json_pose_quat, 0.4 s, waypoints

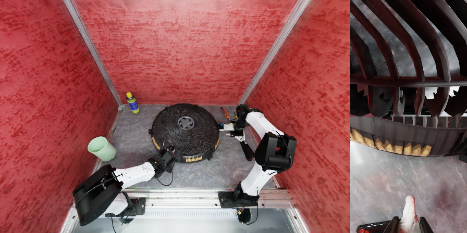R 362 -377 103, 6 0 -100, 97 -24 6, 20. L 223 71 15, 43 -24 -87, -46 -89 1, 27. Camera -25 52 797, 63 -4 -77, -6 -100 1
{"right": {"position": [0.362, -0.377, 0.103], "rotation": [0.019, 0.788, 0.615, 0.023], "gripper": 0.020}, "left": {"position": [0.223, 0.071, 0.015], "rotation": [0.067, 0.939, -0.230, 0.246], "gripper": 0.027}}

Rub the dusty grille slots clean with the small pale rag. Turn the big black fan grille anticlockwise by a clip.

{"right": {"position": [0.362, -0.376, 0.103], "rotation": [0.018, 0.788, 0.615, 0.022], "gripper": 0.000}, "left": {"position": [0.230, 0.087, 0.018], "rotation": [0.048, 0.947, -0.199, 0.246], "gripper": 0.050}}
